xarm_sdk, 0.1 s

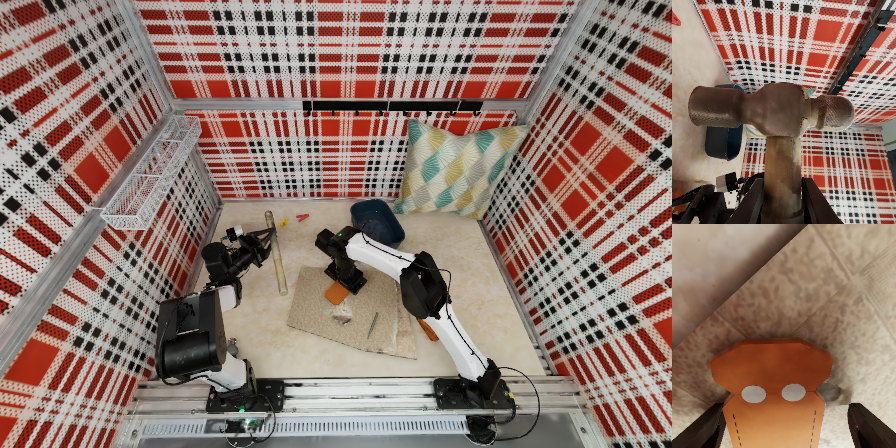R 322 28 29, -4 -5 -100, -67 -74 6, 80. L 393 258 220, 77 -64 -2, 4 1 100, 22. Camera -123 75 884, 64 -1 -76, -1 -100 1
right.set_servo_cartesian([321.9, 28.4, 29.3, 176.3, -0.4, -42.2])
right.set_gripper_position(781)
left.set_servo_cartesian([393.5, 258.4, 220.1, 91.3, 2.2, 50.4])
left.set_gripper_position(217)

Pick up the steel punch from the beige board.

right.set_servo_cartesian([326.8, 35.8, 37.1, 178.7, -0.1, -42.1])
right.set_gripper_position(779)
left.set_servo_cartesian([393.5, 258.3, 219.9, 91.4, 2.2, 50.4])
left.set_gripper_position(0)
